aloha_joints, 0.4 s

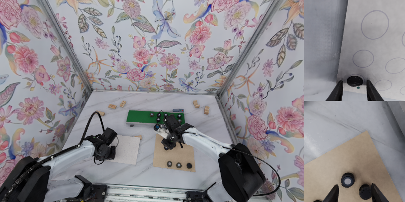R joints 34 94 58 -37 -4 -24, 275 -102 65, 19 24 -95, 85 -52 4, 48. L joints -24 76 33 -42 -3 -33, 183 236 20, 9 2 -100, 18 -98 0, 37. Camera -44 -36 809, 65 4 -76, 6 -100 -1
[-0.416, 1.333, 0.572, -0.736, -0.047, -0.581, 0.39, 0.586, 1.635, 1.004, -0.645, -0.073, -0.425, 0.51]

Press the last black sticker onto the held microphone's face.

[-0.415, 1.338, 0.572, -0.729, -0.047, -0.579, 0.39, 0.593, 1.708, 0.982, -0.655, -0.093, -0.567, 0.51]
